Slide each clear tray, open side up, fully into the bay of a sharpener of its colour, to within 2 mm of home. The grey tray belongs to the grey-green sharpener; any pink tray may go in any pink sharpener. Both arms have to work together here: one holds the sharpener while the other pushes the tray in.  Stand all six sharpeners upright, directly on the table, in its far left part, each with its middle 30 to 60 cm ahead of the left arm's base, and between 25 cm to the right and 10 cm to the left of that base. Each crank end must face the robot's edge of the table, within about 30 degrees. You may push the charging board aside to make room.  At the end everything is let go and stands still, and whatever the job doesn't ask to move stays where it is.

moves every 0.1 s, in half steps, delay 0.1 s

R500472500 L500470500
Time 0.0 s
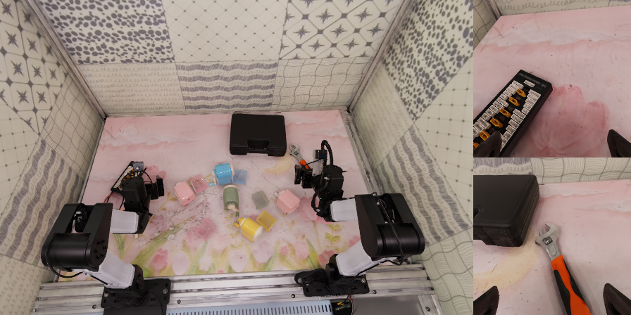C557 R566709375488544589599506510094 L413715364479548585598512517094

R500442500 L500440500
R500396503 L500394503
R500362508 L499360507
R499356504 L499356501
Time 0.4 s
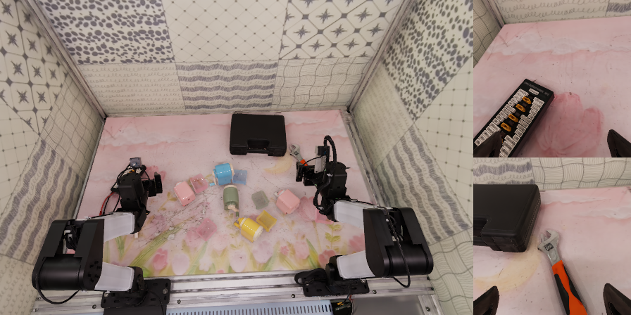C557 R566698376488542590599506510094 L413704365479546586598512517094

R500372494492500500500 L498372490489500500500
R489392473477500498500 L505390477479500499500
R479402458467500497500 L512394470473502499500
R466430437460500496500 L528418452466504498500
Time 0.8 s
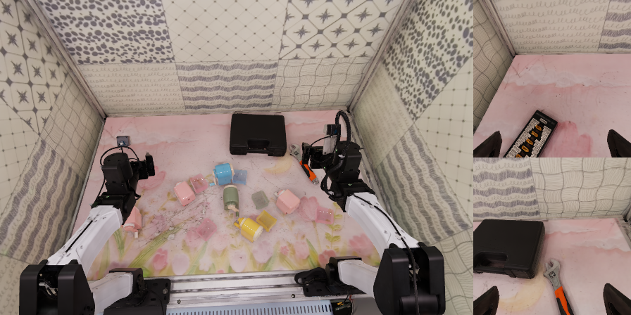C557 R566673377488540591599506511094 L413678367480543588598511517094

R459462423455500496500 L541442439460506496500
R465496418450502494500 L543472428455506496500
R466512416449504493500 L546492419450506494500
R465512412450506492500 L550500415450506494500
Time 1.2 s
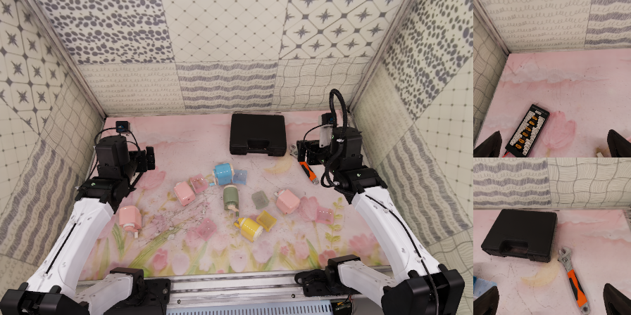C557 R557663368485555582599507514094 L421665362486555582599511510094

R471510423459506491500 L543506422456504494500
R474512423457506490500 L541512421456502494500
R474516423456508489500 L541518421453502494500
R474512431461506488500 L539516429459502494500
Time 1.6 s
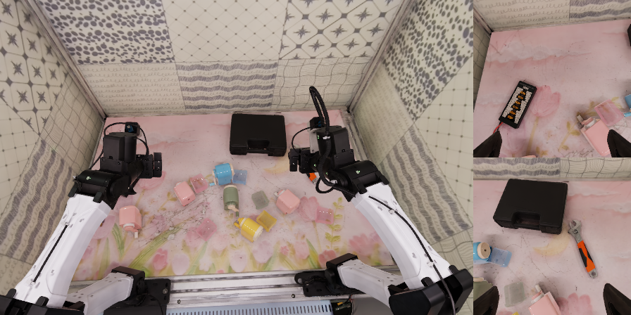C557 R549663357485571569599507514094 L430664352493570571600508501094

R478508433464506488500 L535512431462500494500
R485508437468508487500 L532510434463500493500
R486502442471508487500 L532506440466500493500
R490502452477506489500 L527504448473500494500
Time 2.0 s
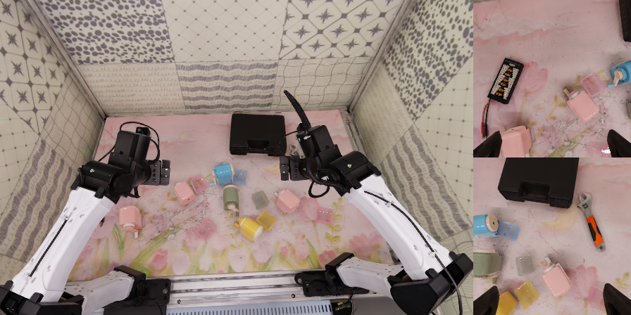C557 R542664348487582556599505515094 L437665344497582558600505497094

R497500462481508491500 L521504454476498494500
R500500467484506491500 L519502460480498495500
R498496473488506492500 L516498468483498495500
R499496477490504493500 L513498471484500496500
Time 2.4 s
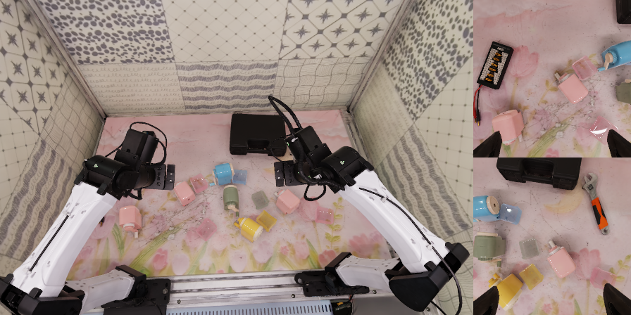C557 R539665342490588547599503514094 L441666339500587549600502496094

R499494480491504495500 L511498474486500498500
R499492483493504493500 L511496474489500498500
R495492482493502493500 L513496474489500498500
R498494484494502495500 L511494477491498497500
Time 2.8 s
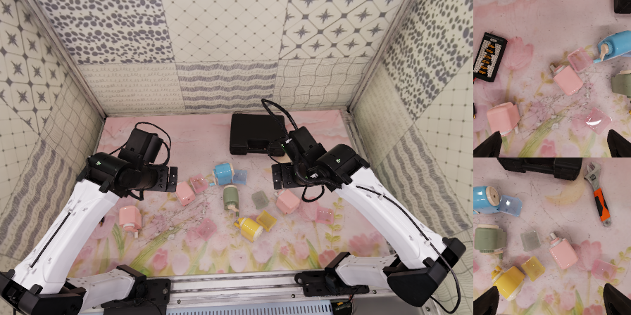C557 R538665339492590543599502514094 L443666336502590544600501495094

R504494490497502494500 L505494483493498499500
R505494494 L501496487494498500500
R504492498 L498494490
R503492500 L500494492
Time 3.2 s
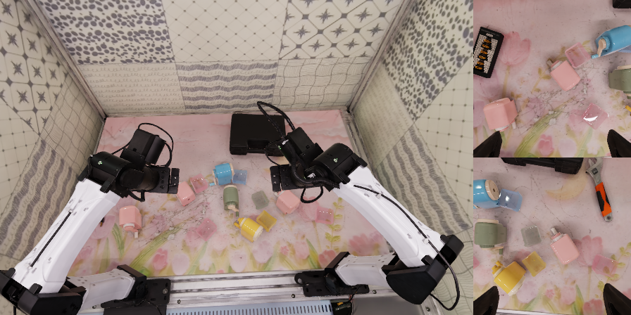C557 R537666338493591540599502514094 L444666335502591542600500495094

R504490501 L500492492
R504490501 L498494493
R504492501 L498498496
R504498498
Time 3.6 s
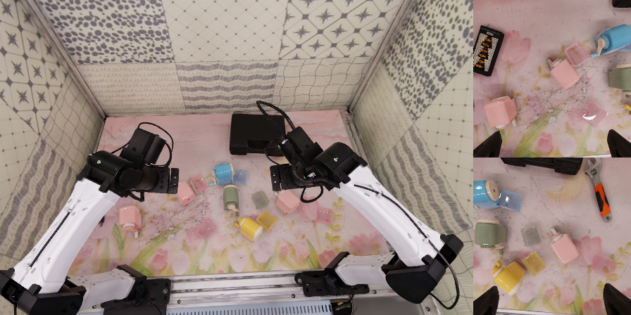C557 R537665338493591541599501514094 L444665334502591541600500496094

R503500500
hold
hold
hold
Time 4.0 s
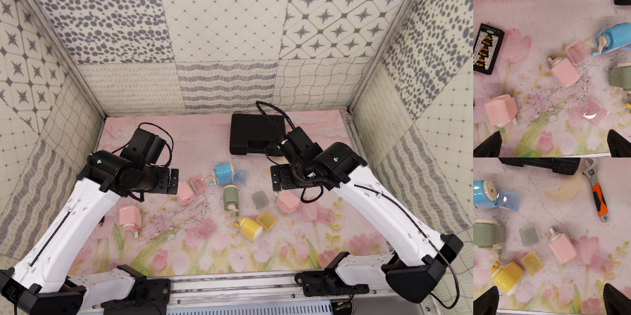C557 R538664337495591541599500513094 L444665334502591540600500496094

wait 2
L515516492501512499500
L529532484501522499500
R506516503499492501500 L544552473500534500500
R511534505499482504500 L551560469500540500500
R510538504499478504500 L543546480504532498500
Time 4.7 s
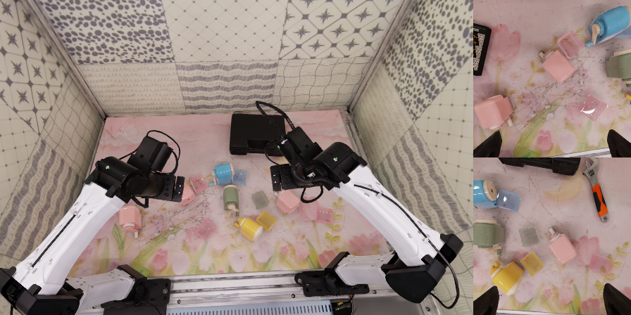C557 R538665338495591541599500514094 L449671331505592538599500486094

R509548505499468504500 L545546482503534497495
R500552508500460506500 L550548481504534496495
R499552510500462506500 L545544482503532497500
R498554511500458506494 L547550479501534499500
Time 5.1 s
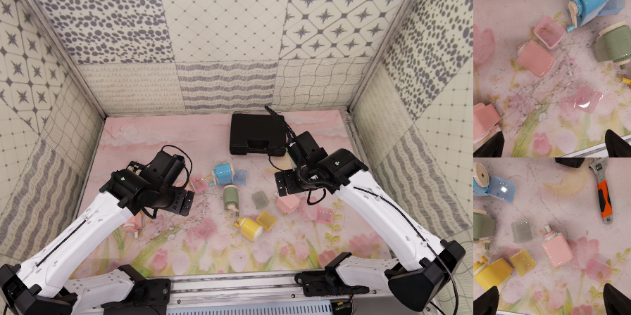C557 R542674338492593537597499525094 L456680326511593534595500469089

R496552513502454507494 L549552480501534499500
R496550510503456506500 L546554480500534500500
R496558510500454506500 L547556479500534500500
R493560510500454506500 L548554482500532500500
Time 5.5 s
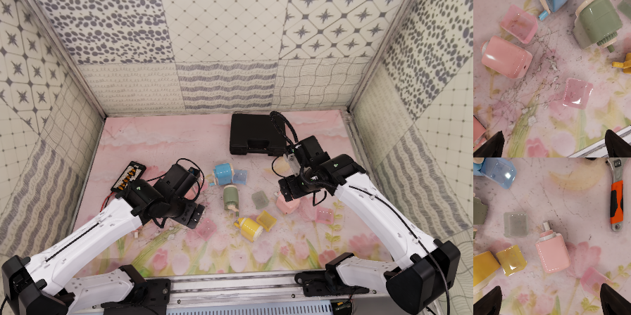C557 R544683340487594532592499540088 L462688322516594530589500454089

R496556510500458506500 L543552483500530500500
R493552507500462506500 L538546486500526500494
R493544507500466506500 L532538489501524499494
R493538504500470506500 L527536489500522500500
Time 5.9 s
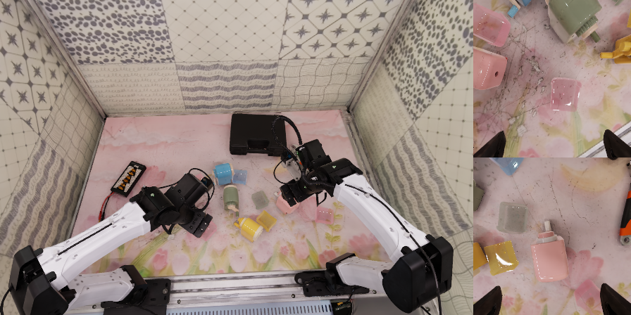C557 R546691341482594528584500554088 L469695319520594527581499442085

R493532504500474506500 L521532489500518500500
R492526500500478506500 L515526492500514500500
R490526499499484504500 L510524495500510500500
R490526496497490503500 L507524498
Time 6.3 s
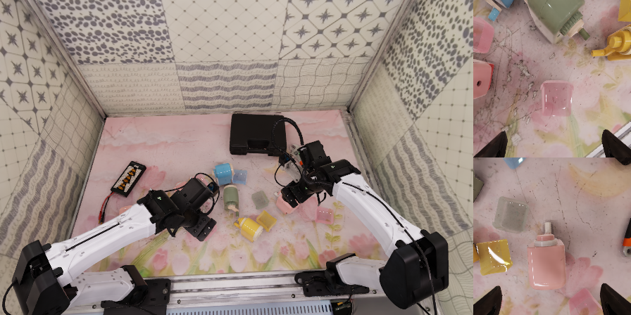C557 R546695342480594527578499562088 L472698318522594525577500436084

R490530496494492503500 L504528501499502501500
R490530496494494503500 L503528500
R490530496494496503500 L503528500
R491522495497496503500 L501522499
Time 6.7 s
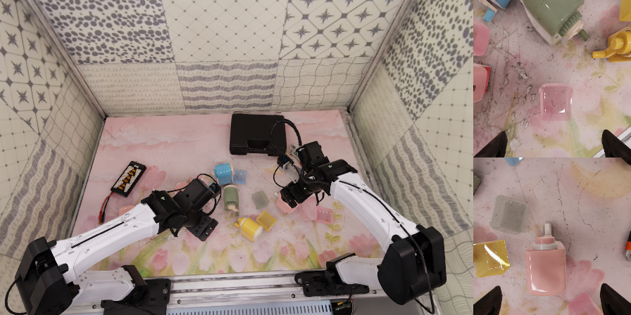C557 R545697343480594526577499563088 L473700318521594525577500436084

R493518493 L500516497
R494514492 L500514497
R494512492 L498514496
R495512490 L497514494
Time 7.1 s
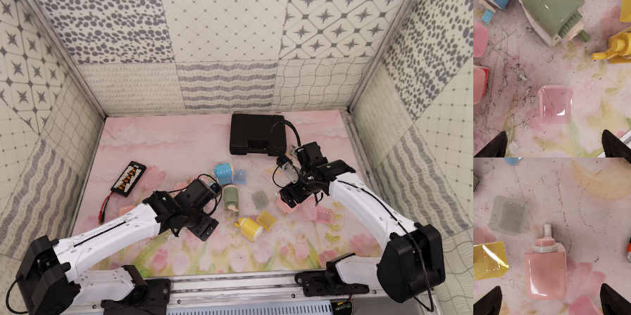C557 R545698343480594526577499564088 L473701319522594525577499436084

R495512490 L497514494
R494510492 L497510494
R494504495 L499504499
R494500497
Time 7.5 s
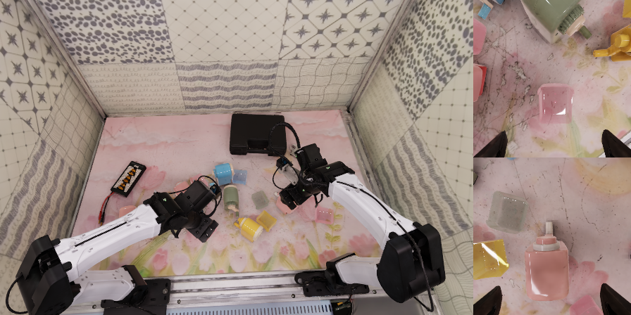C557 R545700342480595525577500564088 L473702318521595525577500436084

R496498499
R497498497
hold
hold
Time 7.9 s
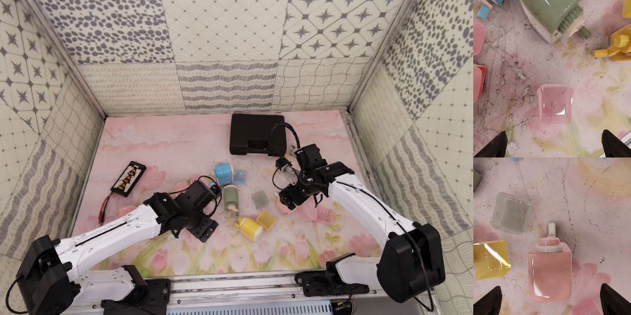C557 R544700342478595524576501565088 L473702318521594525577499436084

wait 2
R497526500 L500530500
R493552499 L503560500
R493550499 L503558500
R493550507 L510560507
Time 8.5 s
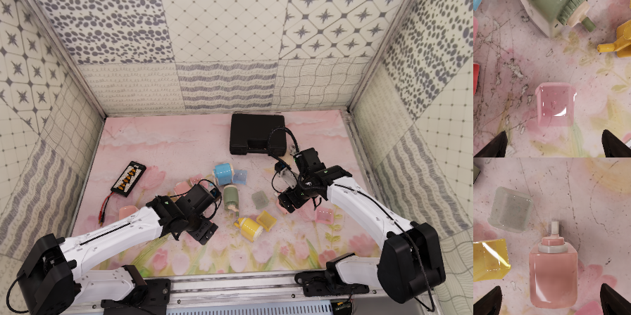C557 R544705340478595523575501566088 L472708317520595523576500435084

R493550516 L517558514505498494500
R496544513 L517546514505498494500
R496538510 L514546511504498496500
R495530514 L519540515505498491500
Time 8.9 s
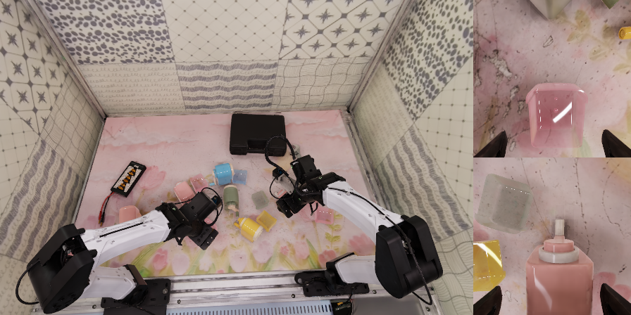C557 R544712340478595523575501566088 L471719316519596522576500435084

R496526513 L516542512504498493500
R499522507 L513538510503498494500
R503512508499504499480 L513518512505498494500
R506508508499504499480 L513506512505498494500
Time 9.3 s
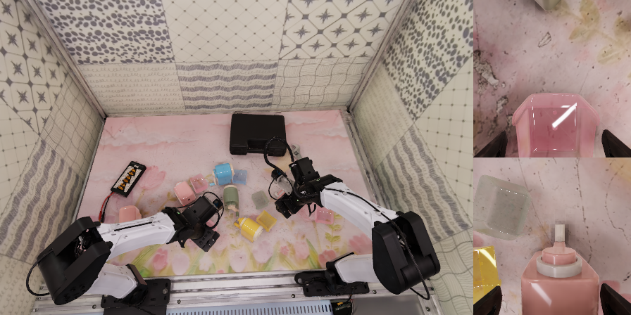C557 R543715341477594525575501566084 L472726317519595523576500435084

R507508507497504500460 L509500511504500496484
R509508505497504500468 L504500507501500499484
R506508503497502500482 L502502504500500500460
R506508503496502499483 L500502503500500500467
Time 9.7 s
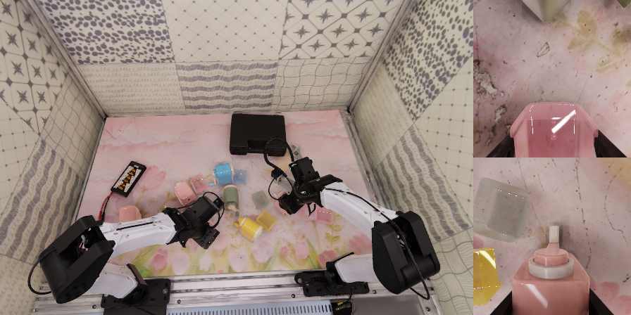C557 R543714341477594525575501566054 L474726318522595524576499435061

R506510503497502497483 L500502503500500500483
R506508503497502497483 L501502501500500500489
R506508503 L500502500500500500489
R504508501 L500502500500500500489
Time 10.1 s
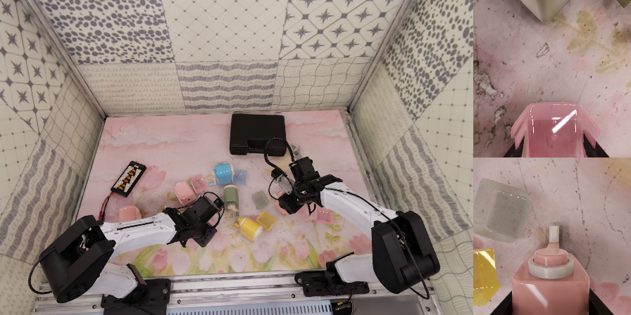C557 R543714342477594525575501566054 L474726318522594524576499435048

R501500499
R499490499497502497490
R499470499499502499490 L500492500
R500448500 L503482500501498499490
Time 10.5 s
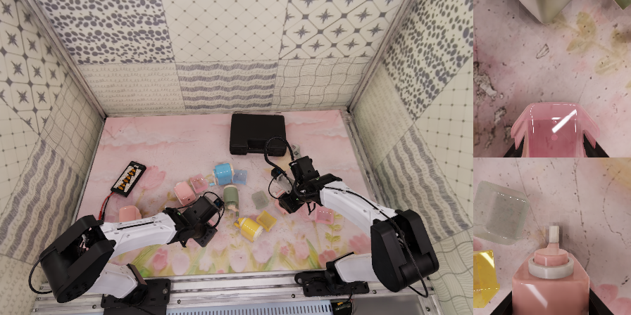C557 R543714342477594525575501566054 L474726318522594525576499435048

R510420495503496500490 L497460506
R517398491507488501490 L490438510
R527416468506476503490 L465440502
R532446445501466501490 L440456493501502499490
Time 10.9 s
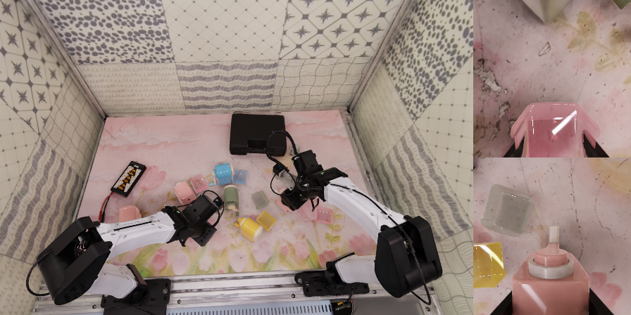C557 R544706342477594524573501568054 L473723318521595524576499435048

R524476443496466499490 L436478484
R519494441496462499490 L446516479496506504490
R519502441497460500490 L463538484496508504490
R518514449501460501490 L478542491499506501490
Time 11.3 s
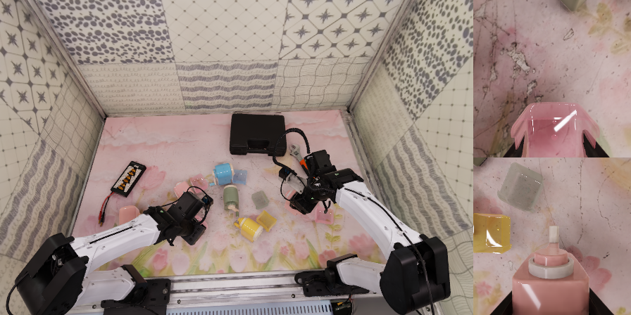C557 R548702336475595521565501576054 L466720318522594525577499436048

R514522459507462504490 L494532503
R505536472504468504490 L507516510504504496490
R498544484503478506490 L507506510504502496490
R492534500506484505490 L503506500
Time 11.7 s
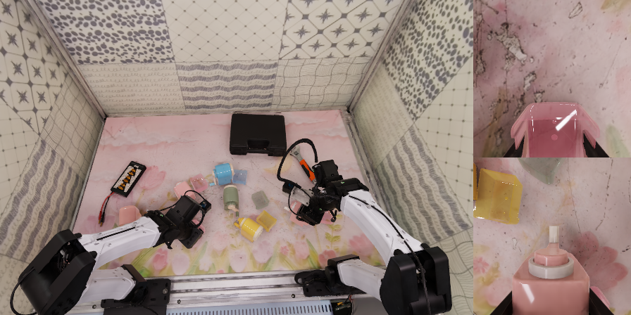C557 R553709328473595513551503586054 L463726317522595524575499434048

R489526506506490505490 L501506493500504500490
R489514509509494505490 L500506492500502500533
R490508507509496505490 L498506493499502501533
R492508506506498505490 L498504493499502501521
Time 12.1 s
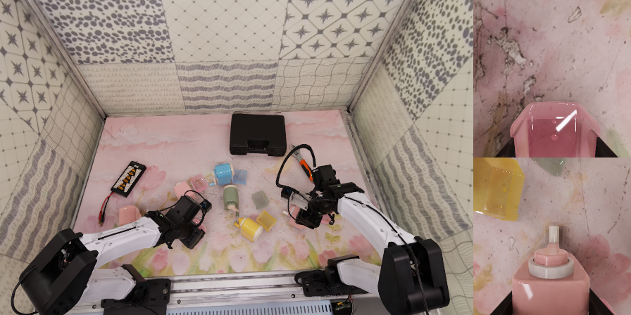C557 R553714327472595512547503588054 L463726317523594524575499433058

R492512503 L501496499
R494512497 L502486504503500497500
R496510493 L500476508503498497500
R497510489497498500527 L502452510
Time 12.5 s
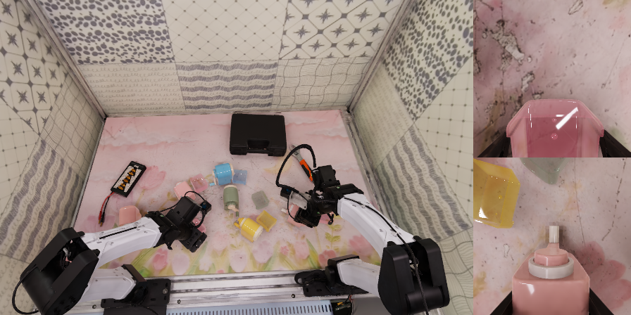C557 R552715329470594516547500588054 L463727317522595523574499433079

R500510489496500499527 L505430510504498496500
R500508489496500499520 L492410517507502493500
R500502494 L472408515505506494500
R498500496 L458420510503510497500
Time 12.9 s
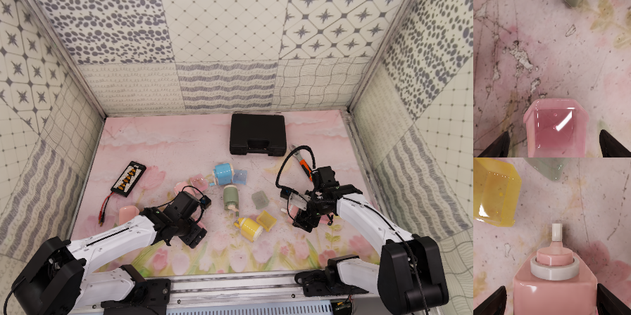C557 R552716329470594514547502588080 L463718319524593526574499433079

R500494497 L444436510503518497500
R500486500 L437446512503526497500
R500480503503500500500 L430450516505530494500
R500478503 L455456510507530496500
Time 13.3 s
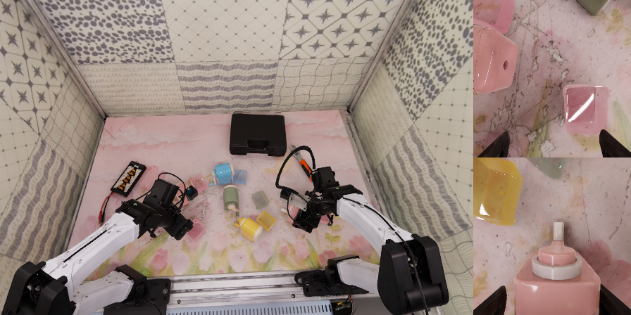C557 R552716328470595513547502588080 L453710323527593527573499432079

R499462507 L458458513507534493500
R499448510506500503500 L454462517507538490500
R499438510507500501500 L440462526505536489500
R492424503506496503500 L448468523507540487505
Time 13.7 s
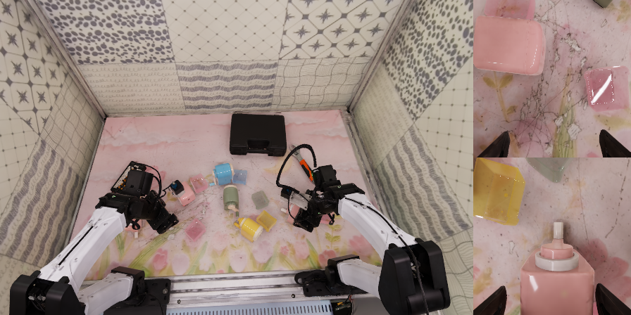C557 R552714328470594514547502588080 L444706326531592526567499426079

R481414493503492503500 L461470515508544486505
R477412489500490503500 L471472511508540486500
R454430482499478504500 L489476503507532487500
R436448475496470507500 L506478497505524491500
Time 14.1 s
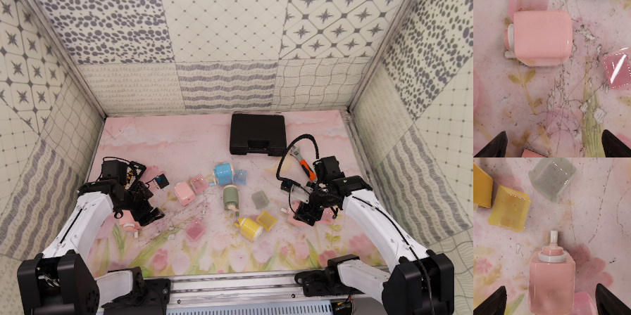C557 R549701330468593517543498590080 L433704332539589523555498417084

R433464475495470509500 L514482491504516493500
R426470485498470511500 L511482494501508493500
R418474494503468514500 L508482497501504493500
R421474497505470515500 L508482497501502493500
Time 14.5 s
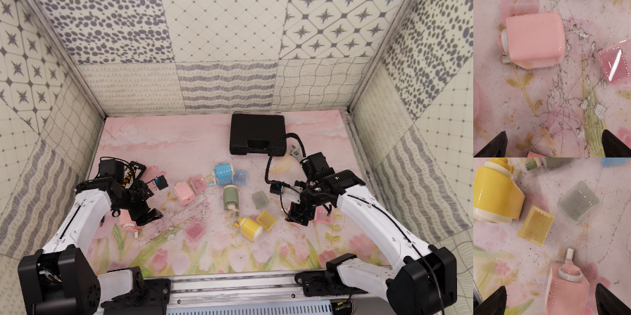C557 R540696326464593510527500596080 L433703332541588521549498413084

R415476500506468517500 L506486497
R408476501506464520500 L503490497
R417478501508468518500 L501492499
R412478500506466520500 L500494500
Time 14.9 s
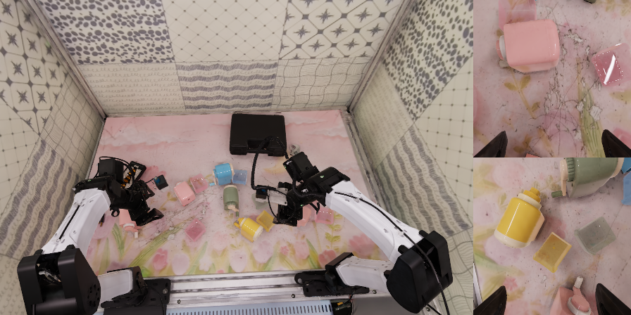C557 R528696324458591503511501599080 L434702331544587521548497412084

R408476499508462521500 L499496501
R414476501506466520500
R411478498505464521500
R407478497504462523500
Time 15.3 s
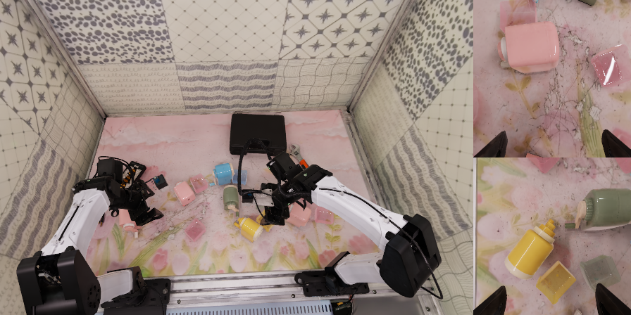C557 R517696323453588496494501600080 L434701331544587521548497412084

R414478496503464520500
R409478494502462521500
R406476492502460521500
R416478493501464520500
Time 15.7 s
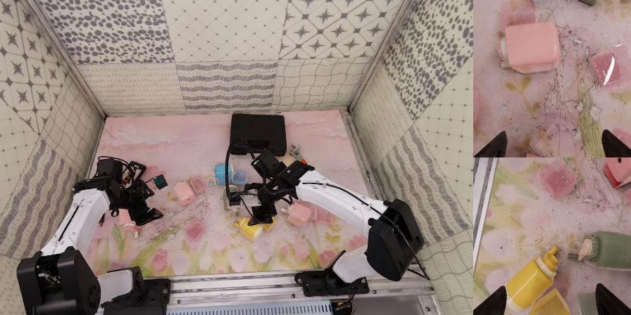C557 R505695322449585488477500597080 L434701331544587521548497412084

R415482486498462520500
R412482480493458519500
R424482481493464516500
R423484477492462514500
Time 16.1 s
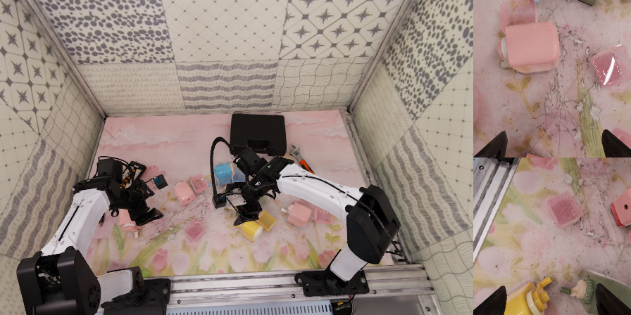C557 R492695322447582477460499592080 L434701331544587521548497412084

R426486474491460516500
R429484477492464514500
R426488474489462514500
R424486473488460513500
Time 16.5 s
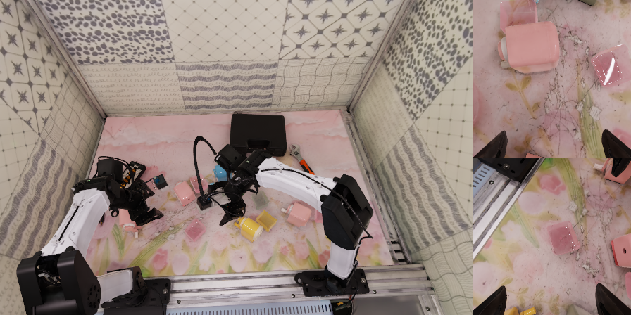C557 R481694320447578467445498583080 L434701331544587521548497412084

R438486475489466512500
R443490471488466510500
R454490467486468506500
R457488473487472507500
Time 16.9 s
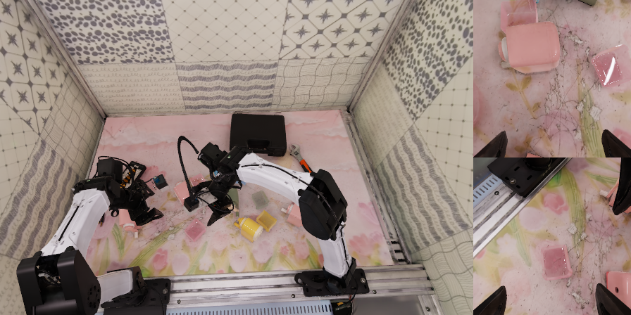C557 R470694319449575457432497574080 L434701332544587521548497412084

R477506478487482502500
R499518480487490499500
R502522489489496498500
R500522492490498499500
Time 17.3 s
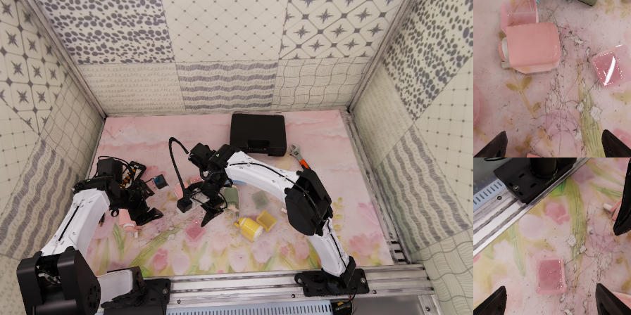C557 R465695318452573451427497568080 L434701332544587522548497412084

R501526493491498497500
R501528496490498496500
R500526497491498497500
R500526497491498497500
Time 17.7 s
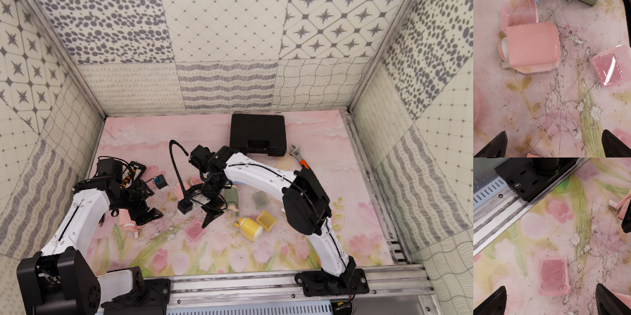C557 R466698318454573450426500568080 L434701332544587522548497412084

R498520496492500500500
R498516496492500500500
R500512494492500500500
R500506494492498500500
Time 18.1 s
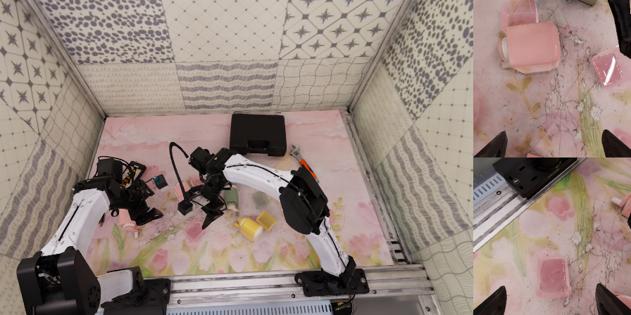C557 R466700318454573450426500567080 L434701332544587522548497412084

R500506494492498500500
R500506494493500499500
R500506494493500499500
R500502494
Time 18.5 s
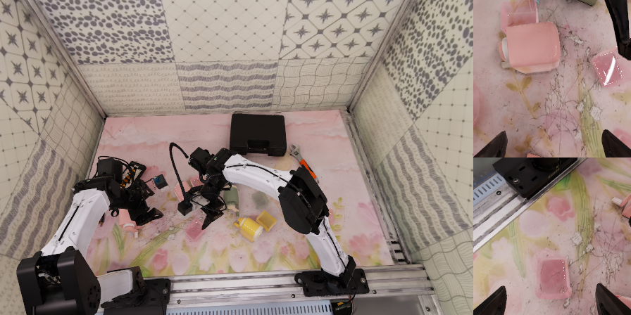C557 R465701318454573449426500567080 L434701332544587522548497412084

hold
hold
hold
hold
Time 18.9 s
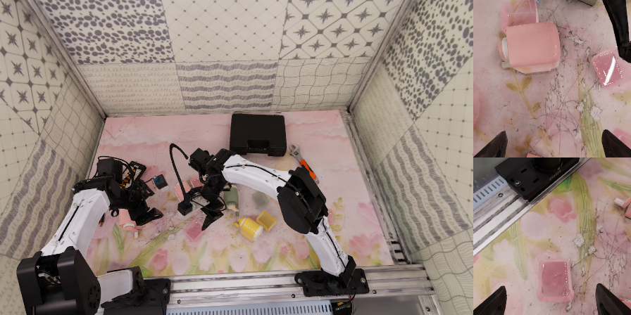C557 R465701317454571447426502567080 L434701332544587522548497412084

hold
hold
hold
R499528504501500501507
R499558507501500501507
